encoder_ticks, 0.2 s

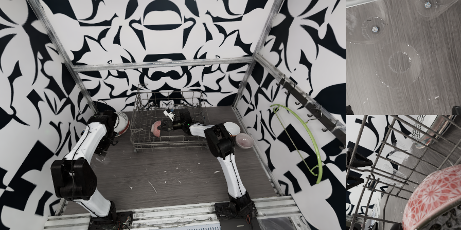R joints 24 135 93 21 -65 41, 456 58 129, 0 99 -16, 48 -13 -86, 4. L joints -1 95 85 -74 -25 -78, 319 362 167, 8 41 -91, 98 -22 -2, 87. Camera -125 10 862, 68 -5 -73, -8 -100 -1
2323,3584,3101,2282,1304,2513,4,2041,3134,3019,1210,1763,1163,87

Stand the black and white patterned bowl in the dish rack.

2323,3584,3101,2282,1304,2514,0,2041,3134,3019,1210,1763,1163,87
